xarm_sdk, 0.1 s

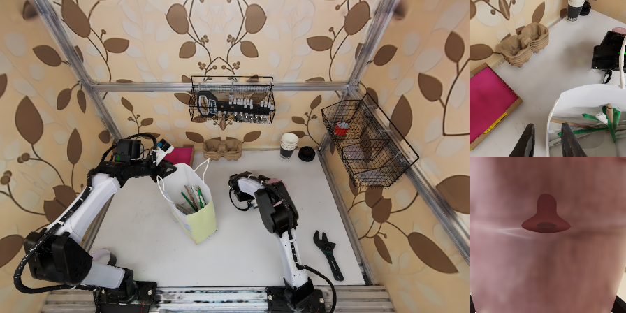R 404 -258 94, 38 -87 -31, 92 40 0, 91. L 384 177 260, 55 -57 -62, -71 -70 2, 24. Camera -122 -94 898, 67 3 -74, 4 -100 0
right.set_servo_cartesian([404.4, -258.5, 94.5, -179.9, 71.9, 113.5])
right.set_gripper_position(842)
left.set_servo_cartesian([384.2, 176.5, 260.3, 178.6, -52.0, -44.1])
left.set_gripper_position(227)

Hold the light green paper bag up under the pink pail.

right.set_servo_cartesian([399.1, -244.4, 101.8, -180.9, 70.3, 113.3])
right.set_gripper_position(850)
left.set_servo_cartesian([378.7, 181.8, 274.0, 178.3, -51.9, -43.9])
left.set_gripper_position(234)
